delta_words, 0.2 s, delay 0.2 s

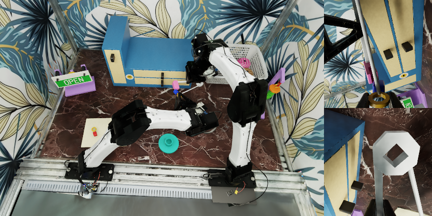R 142 698 576, -28 95 13, 22 20 -95, 7. L 93 698 483, -27 8 96, -32 93 -17, 22. Camera 848, 2 86 52, 100 -2 0

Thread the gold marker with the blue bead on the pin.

R left 12 near 9 tipnear 2 ccw 1 tipleft 1 close 7 L right 17 down 6 away 14 tipnear 1 tipright 1 close 22
